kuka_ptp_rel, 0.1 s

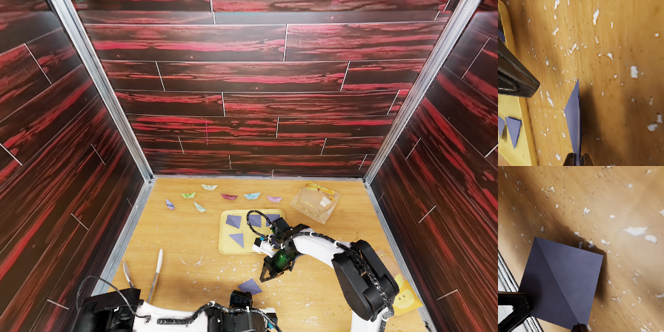R joints 32 109 66 -46 -44 -4, 209 -31 50, -39 58 -71, 44 -56 -70, 0. L joints -81 86 35 -8 -40 33, 151 20 51, 68 -28 -68, -68 9 -72, 2. Camera -57 -1 888, 70 4 -71, 4 -100 -1

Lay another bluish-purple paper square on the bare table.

R: PTP_REL {A1 -0.03, A2 0.06, A3 0.05, A4 -0.03, A5 -0.01, A6 -0.04}
L: PTP_REL {A1 0.13, A2 0.29, A3 -0.18, A4 0.44, A5 0.03, A6 0.15}
L: GRIP(0.1)
